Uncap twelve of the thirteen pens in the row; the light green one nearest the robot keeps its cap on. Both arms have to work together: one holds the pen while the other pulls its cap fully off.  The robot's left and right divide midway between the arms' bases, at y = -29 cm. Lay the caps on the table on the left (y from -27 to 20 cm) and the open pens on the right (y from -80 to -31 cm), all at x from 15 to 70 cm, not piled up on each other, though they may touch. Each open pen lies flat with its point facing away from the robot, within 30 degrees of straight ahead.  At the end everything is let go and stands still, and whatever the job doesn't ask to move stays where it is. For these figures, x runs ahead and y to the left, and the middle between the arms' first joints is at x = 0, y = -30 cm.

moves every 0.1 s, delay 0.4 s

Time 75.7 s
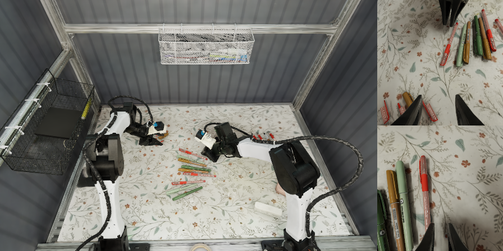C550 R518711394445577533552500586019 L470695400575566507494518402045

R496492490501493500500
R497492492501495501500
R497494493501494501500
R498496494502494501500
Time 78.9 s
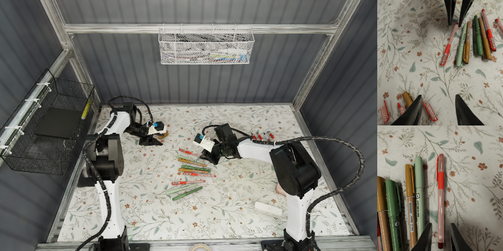C550 R516711389441576527541499591025 L470695400575566507494518402046

R500513501498500498494
R500512502498500499494
R500512502498500499495
R500512501498500499495
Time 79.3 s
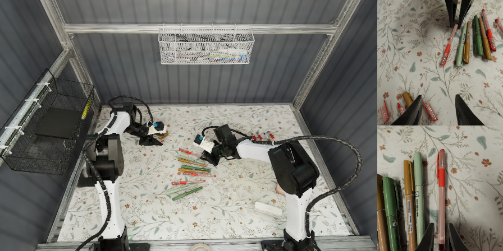C550 R516714389442577525541501591017 L470695400575566507494518402046

R499510501498500499495
R499506501499500499495
R501506500499500499495
R502506498499500498495
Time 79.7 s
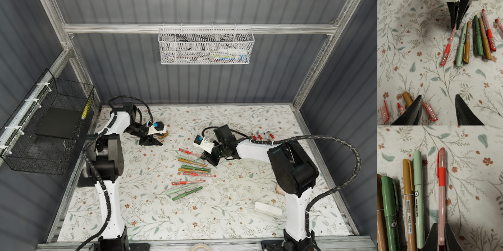C550 R516715389442578525540501591009 L470695400575566507494518402046

R502506498498500498507
R502491498501501500500 L515502498501503500500
R503477498503501501500 L530504497502506500500
R503472498504501502500 L533504496502506499500
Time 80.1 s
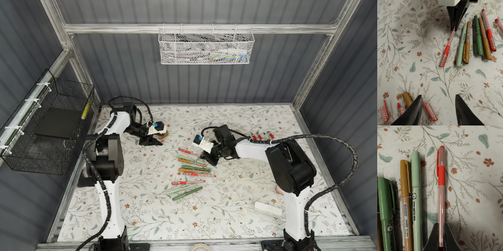C550 R516715390441577525540501592007 L470695400575566507494518402046

R512461497502496501500 L536506495502507499500
R520452498501491500500 L534508495502506499500
R521452498500489500500 L528506498502505499500
R528458499500488500500 L531508497502505499500
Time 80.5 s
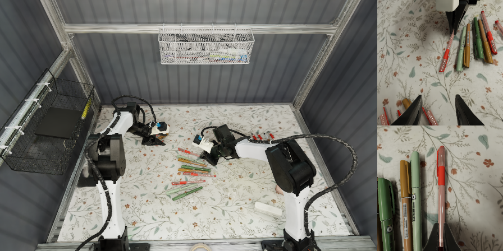C550 R516714389441577525540501592008 L478695400575566505488520403046

R530469493499488500500 L533508497502505499500
R527478488498488500500 L530508498502505499500
R517481489499491501500 L526508497
R506479491501493502500 L520507498
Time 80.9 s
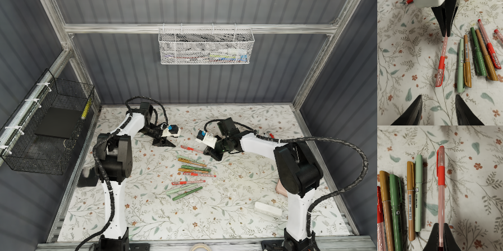C550 R521705391441578521533500594008 L488696398576565501481523404046

R499478493502495503500 L516505499
R498478496502497503500 L512505499
R497478497503498503500 L509504499
R497478498503499503500 L508503499
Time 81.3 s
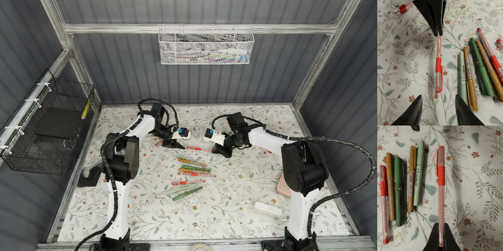C550 R529705390442580513526503596008 L499698396576565497476525406046

R497480499503499503500 L509501499
R498486500 L509500499
R499494500 L508499499
L506499499
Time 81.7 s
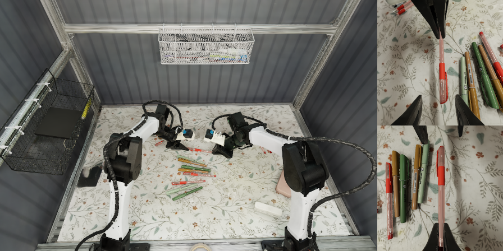C550 R529703389441580512524503597008 L502700396576565497477523406046

R501503499 L503498500
R501503499 L500498500
R501503499 L499498500
R500503499 L499497500
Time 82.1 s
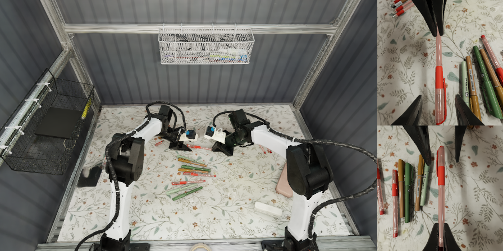C550 R528699389439578513523502597008 L505700395576565497477523405046

R500503499 L499497500
R501503499 L499496500
R501503500 L499495500
R501503500 L500494501
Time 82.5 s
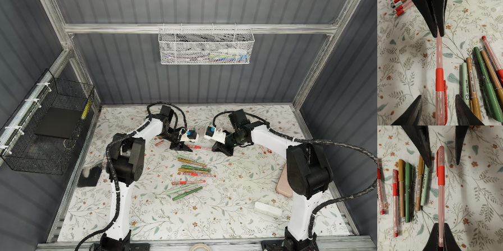C550 R528699389439578513523502597008 L505701395576565497477522405046

R500502499 L500493501
R500502499 L500493501
R500502499 L500494501
L500496500
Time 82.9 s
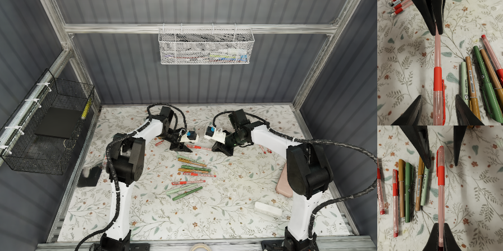C550 R528699389439578513523502597008 L505702395576565497477522405046

hold
hold
hold
hold
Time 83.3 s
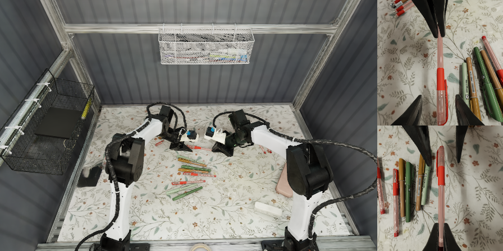C550 R528699388439578513523502597008 L505700395576565498477524406046

R501500501500500500490 L500503499
L500504498500499501500
L500504498500499501460
L499502500500499500460
L500499501501500500475
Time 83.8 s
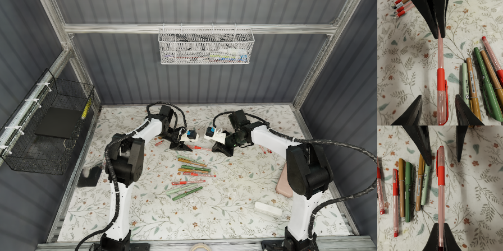C550 R528699388439578513523502597008 L505700395576565498477524406046

L501499501501500500489
L501499501501500500489
L501499501501500500489
R508504498497502497493 L493500506501498502490
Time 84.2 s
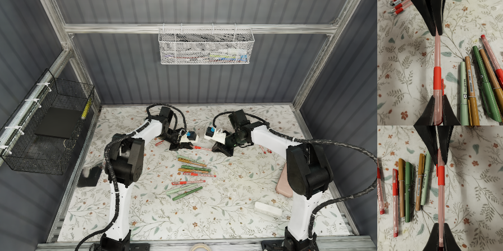C550 R528699389439578513523502597008 L505701394576565498478523405012

R515507496495504493493 L485501510502496505490
R523510494493505490493 L478502513502494507490
R531513492491507487493 L471503516502492509490
R538515490490508485493 L464503519503490511490
R545518487488510482493 L457505523503488513490
R553514485488509482493 L449501525503489513490
R561511483488509482493 L442498526502489512490
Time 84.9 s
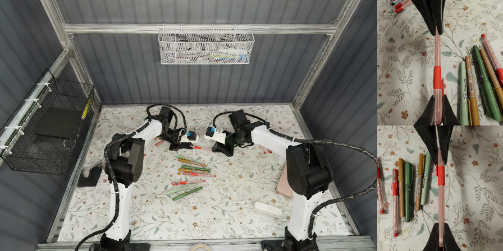C550 R528699388439578513523502597008 L505701394575566498478523405012

R572513489489517484493 L433500525500483510490
R570512497493523489493 L436503517497479505490
R553506505499524495493 L456506501493480500490
R543501514504525499493 L470507496491481496490
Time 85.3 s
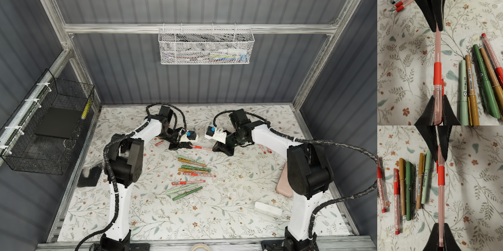C550 R533699388443582512526504596008 L500700397572569502480523405012

R540498522506527500493 L472505500492479494490
R542498525507529501493 L467505503493478493490
R543498527508530501493 L465504504493477492490
R543497526508530501493 L468503505494477492490
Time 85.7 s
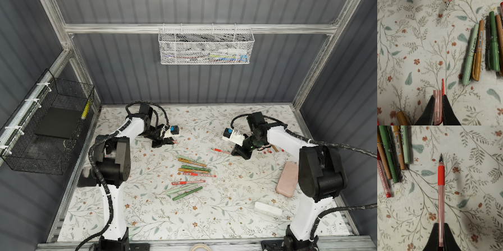C550 R553703386453587517547508588008 L481701400567573514501518402012

R543497527508530501493 L472507505494478491490
R543496528509530502493 L475511505494478491490
R543499527509530502493 L481517506494479491490
R543502526509530502493 L485522506495481492490
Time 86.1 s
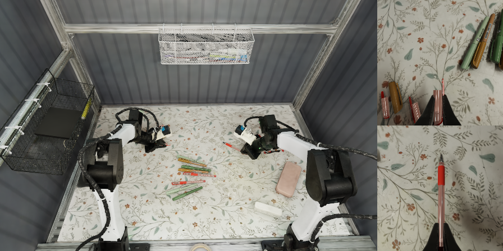C550 R566705391459585532568505573008 L470704399565572524525510404012

R536510524509529501493 L492519507497487494490
R530517521509528501493 L495517508500492496490
R521520517507521500493 L496512509501496497490
R515521514505514500493 L496511506
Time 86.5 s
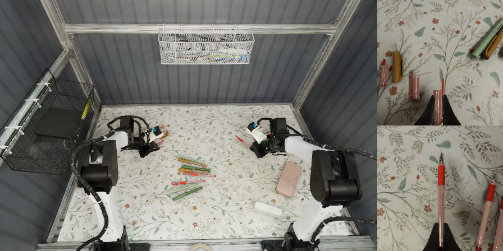C550 R578707397468583546585504552008 L463710398563570533546500411012

R511513513504509500493 L497512503499499499515
R509506510504507499493 L497513501498499499515
R509503508503506499514 L498498499498503499513
R508504505502505499512 L500484499499506499500
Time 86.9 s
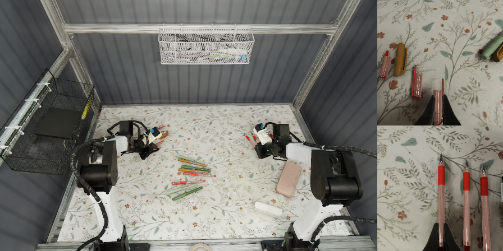C550 R583713399477580555593503536008 L463711400563568538551501414012

R508505504501505499509 L500482499499506499500
R502492501501502499500 L502480500502511499500
R495477499500498499500 L504483496503514500500
R489464497500494500500 L504482496504518500500
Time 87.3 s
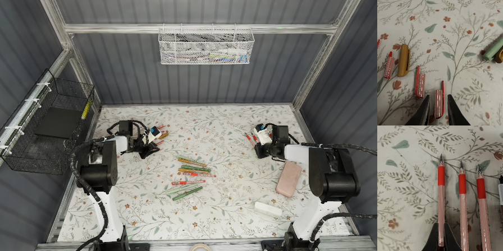C550 R584714401478578558594502534019 L462710400563568537550500414025

R490463500502494500500 L504489496502514499500
R477467499503490500500 L505493494501514499521
R462480493502485500500 L506499492500515499521
R450487488500481500500 L508498493500518499511
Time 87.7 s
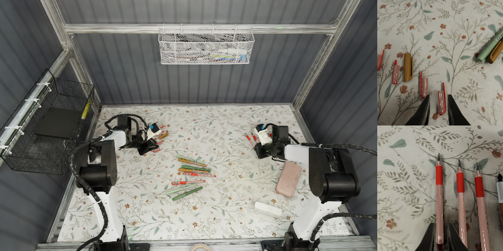C550 R585713400479580556594502533019 L463704401566568534541505409025

R459486491501484500500 L507498494500515499500
R461485493503484501500 L509497493500515499500
R460484494504484501500 L512498491500516499500
R452483493505481501500 L514497492501518499500
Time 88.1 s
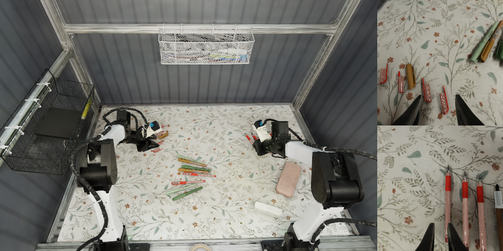C550 R577707399473579555591502542019 L464700402569567528529510405046

R459483494504484501500 L512499492500515498500
R460484495504484501500 L514500491499516498500
R459485495504484501500 L516500491499517498500
R451487492504481501500 L517499492500518498500
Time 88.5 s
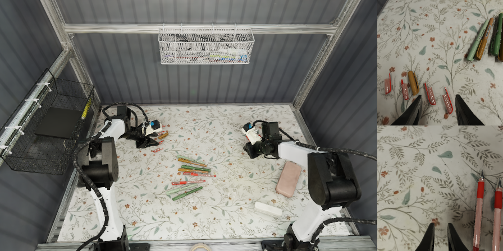C550 R565708396466580550584502554019 L464696403571567522516515403046

R459490492503484501500 L515501490499515498500
R460494492501484501500 L511503489497510498500
R459497492501484501500 L507504490496506497500
R452498490501481501500 L505505493496504497500
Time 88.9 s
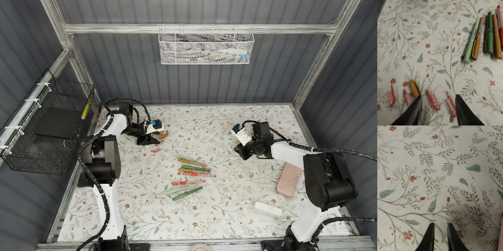C550 R553705394459578547575500566019 L468694403572567515502520402046

R459497490501483501500 L505505495496503497500
R460496490501484501500 L504504496496502497500
R459496490501483500500 L504504496496502498500
R452496488501481500500 L503502496497501498500
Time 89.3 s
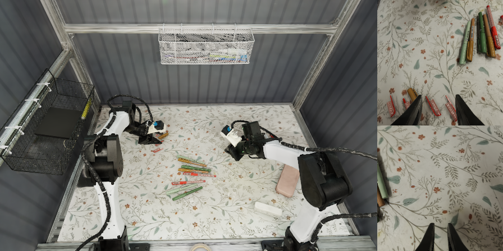C550 R542705392452577541565500576019 L469694401573567511495521402046

R459497488500484501500 L502500498
R464501488500485501500
R469504490499486500500
R469505491500486500500
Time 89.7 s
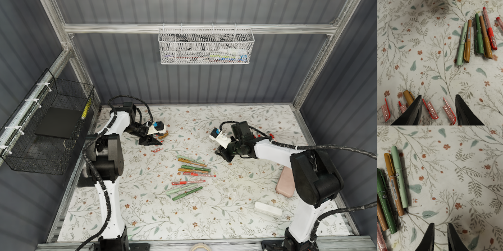C550 R530705390446577535553499585019 L470695401574566507494518402046

R470503490500487501500
R475501490500488501500
R481499493500491501500
R485501495500492501500
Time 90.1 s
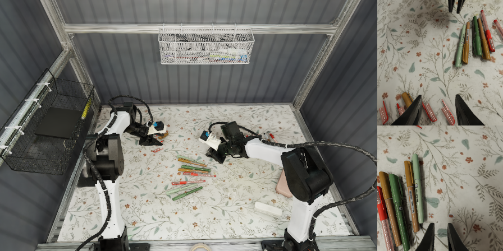C550 R520706388443577528543499590019 L470695400575566507494517402046

R489504495500494501500
R489506494500494501500
R489506495500494501500
R488506495500494501500
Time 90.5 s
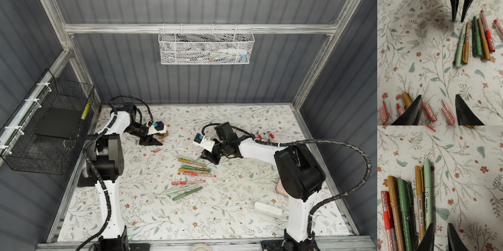C550 R516707386441577525537499593019 L470695400575566507494517402046

R488507495500495501500
R489503496501495501500
R490500497501495502500
R491498497501496502500
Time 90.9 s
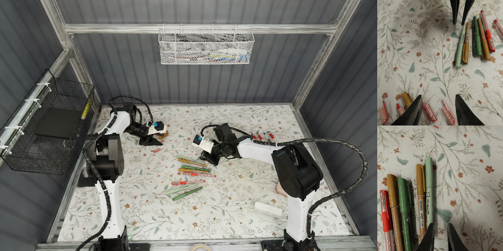C550 R515710386441577523535499594019 L470695400575566507494517402046

R492498497501496502500
R492499497501496501500
R492499496500496501500
R493500496500497501500
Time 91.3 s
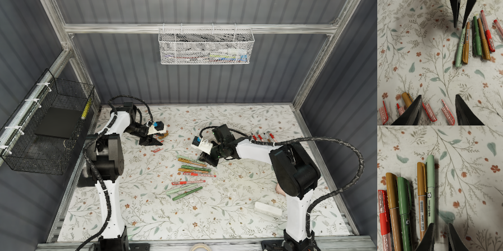C550 R514711386441577522534499594019 L470695400575566507494517402046

R495499498
R497497500
R498497502
R499498502
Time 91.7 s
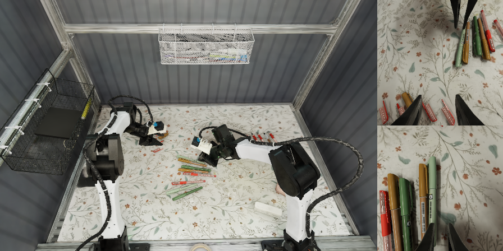C550 R513712385440577521532499595019 L470695400575566507494517402046

hold
hold
hold
R500503500499500500510
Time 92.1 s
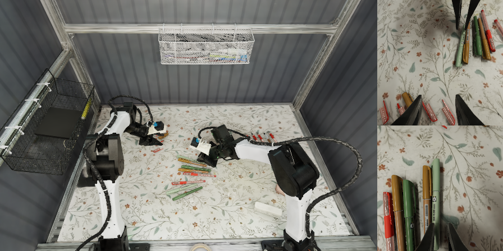C550 R512711385439576521531499595019 L470695400575566507494517402046

R500506500499500499510
R500508500498500499506
R501508500
R501506500
